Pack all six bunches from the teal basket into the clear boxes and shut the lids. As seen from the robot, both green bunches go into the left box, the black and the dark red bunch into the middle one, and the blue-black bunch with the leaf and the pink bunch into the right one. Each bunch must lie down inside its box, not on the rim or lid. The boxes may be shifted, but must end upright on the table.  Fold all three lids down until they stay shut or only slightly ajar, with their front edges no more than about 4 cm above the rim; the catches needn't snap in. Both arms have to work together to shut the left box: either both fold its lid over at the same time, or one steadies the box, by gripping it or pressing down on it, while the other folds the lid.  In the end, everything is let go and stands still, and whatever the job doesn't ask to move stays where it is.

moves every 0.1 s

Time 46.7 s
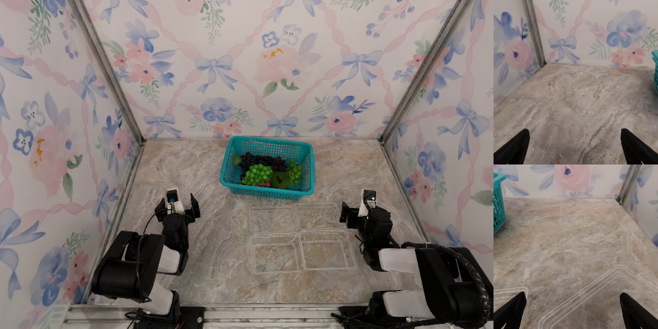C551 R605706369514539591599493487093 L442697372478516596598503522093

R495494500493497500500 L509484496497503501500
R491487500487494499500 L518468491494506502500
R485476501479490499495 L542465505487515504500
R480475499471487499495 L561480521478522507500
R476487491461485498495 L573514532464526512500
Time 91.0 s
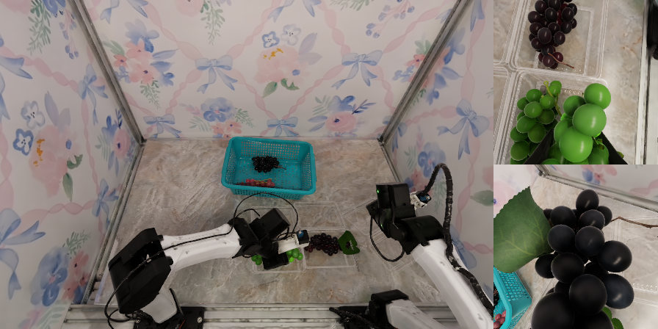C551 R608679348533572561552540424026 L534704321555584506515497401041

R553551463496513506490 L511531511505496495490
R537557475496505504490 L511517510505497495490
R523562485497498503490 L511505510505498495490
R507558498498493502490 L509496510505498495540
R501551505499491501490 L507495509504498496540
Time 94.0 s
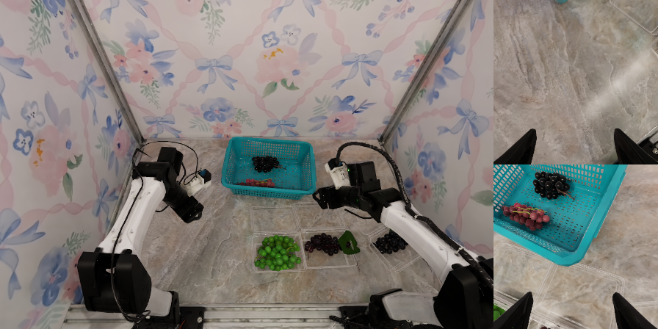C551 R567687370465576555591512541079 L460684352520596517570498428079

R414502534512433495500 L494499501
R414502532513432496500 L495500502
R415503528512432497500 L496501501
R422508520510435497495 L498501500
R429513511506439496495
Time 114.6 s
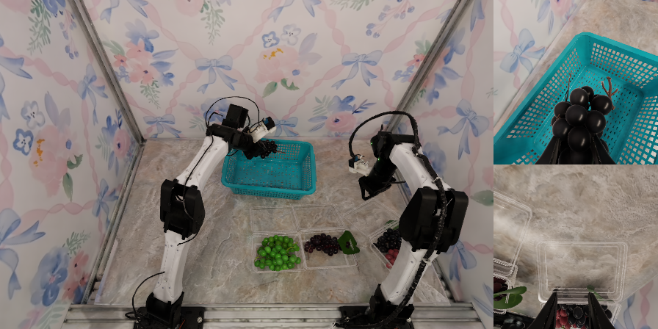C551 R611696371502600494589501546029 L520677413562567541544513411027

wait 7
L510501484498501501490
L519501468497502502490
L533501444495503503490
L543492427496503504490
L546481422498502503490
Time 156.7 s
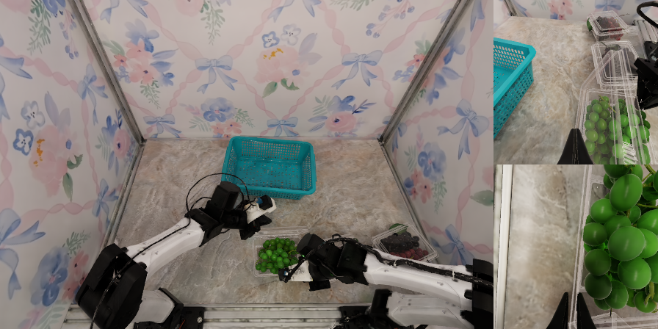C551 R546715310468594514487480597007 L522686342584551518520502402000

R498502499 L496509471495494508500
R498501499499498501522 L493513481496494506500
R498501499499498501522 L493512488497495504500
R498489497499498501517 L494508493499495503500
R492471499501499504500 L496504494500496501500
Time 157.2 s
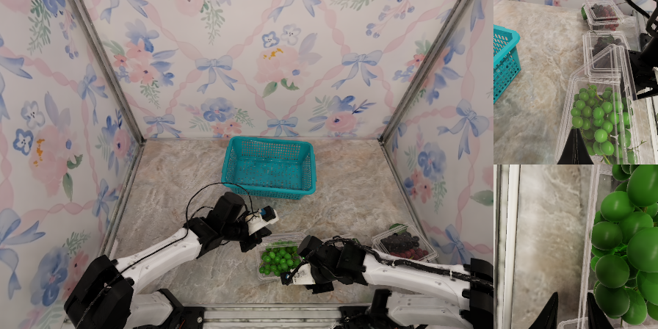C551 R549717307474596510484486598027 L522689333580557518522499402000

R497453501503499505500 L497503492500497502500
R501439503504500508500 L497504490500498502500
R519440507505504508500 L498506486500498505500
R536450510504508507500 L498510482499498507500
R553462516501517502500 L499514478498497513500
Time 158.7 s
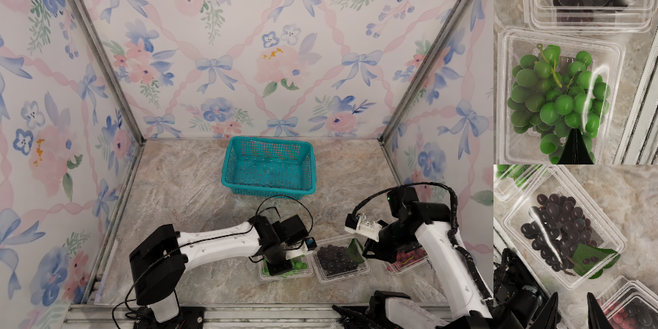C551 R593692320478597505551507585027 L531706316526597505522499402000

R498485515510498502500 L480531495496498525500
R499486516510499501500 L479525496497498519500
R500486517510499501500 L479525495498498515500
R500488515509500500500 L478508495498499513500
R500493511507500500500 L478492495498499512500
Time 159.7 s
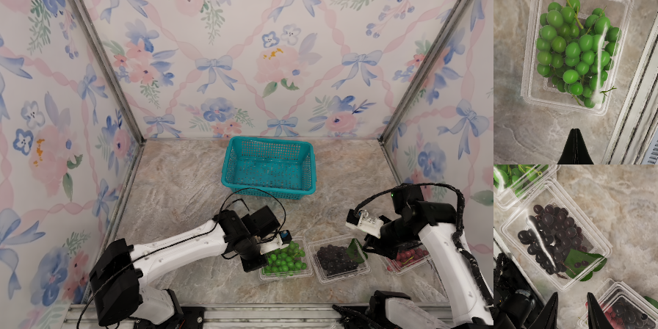C551 R592689323476596513550501586027 L510696317531595508528499404000

L467483509508504476500
L489491505505506484500
L500496501503506491500
L505498499502505496500
L504500499501504498500
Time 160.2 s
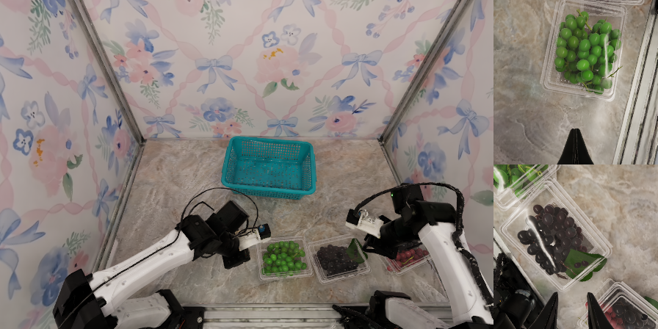C551 R592689324476596512550501586028 L504693320546588512526500403000

hold
hold
hold
L500502499
L499502499
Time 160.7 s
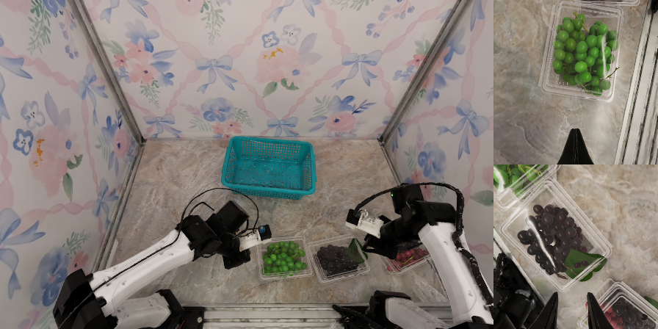C551 R592689324476596512550501586028 L505693319547587511524500403000

hold
hold
hold
hold
R501500499500500500540 L500499500500499499540
R501500499500500500540 L500499500500499499540
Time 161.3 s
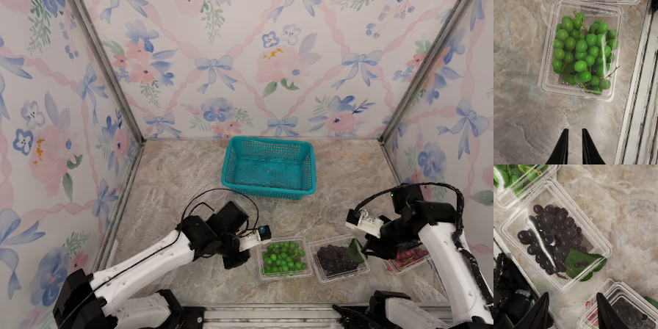C551 R592689324476596512550501586056 L505694319547588511523500403026

R500500500500500500540 L500499500500499500540
R500500500500500500526 L500498500501500500540
R500500500500500500517 L500498500501500499540
L500498501501499499527
L500499501500499500511
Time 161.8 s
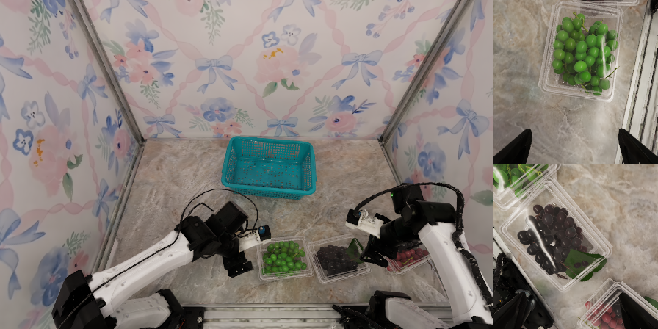C551 R592689324476596512550501586092 L505693319548587512523500403088

hold
hold
hold
hold
hold
hold
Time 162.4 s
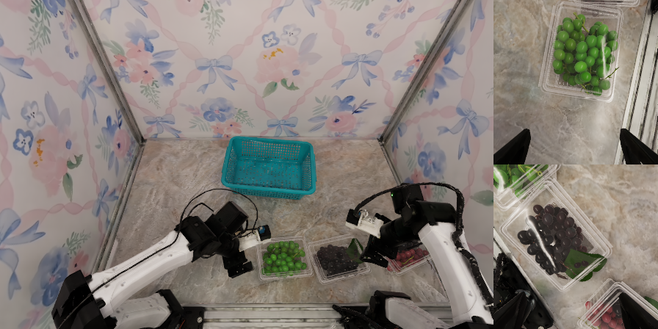C551 R592689324476596512550501586092 L505693319548587512524500403091

hold
hold
hold
hold
hold
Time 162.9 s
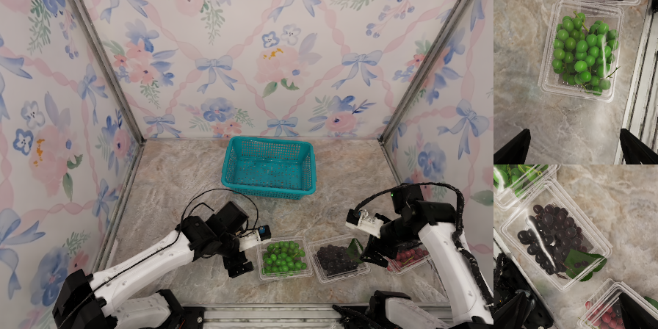C551 R592689324476596512550501586092 L505693319547587511524500403091

hold
hold
hold
hold
hold
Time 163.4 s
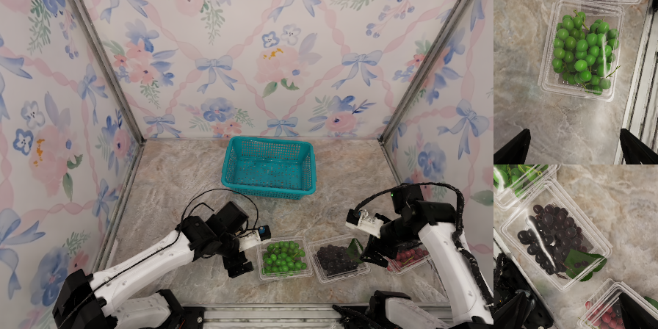C551 R592689324476596512550501586092 L505694319547588511524500403091

hold
hold
hold
hold
hold
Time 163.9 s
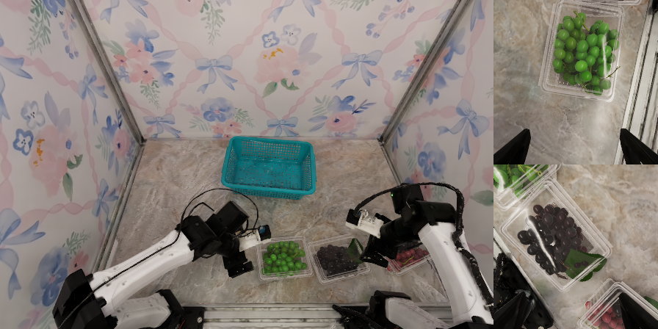C551 R592689324476596512550501586092 L505693319547588512524500403091

done
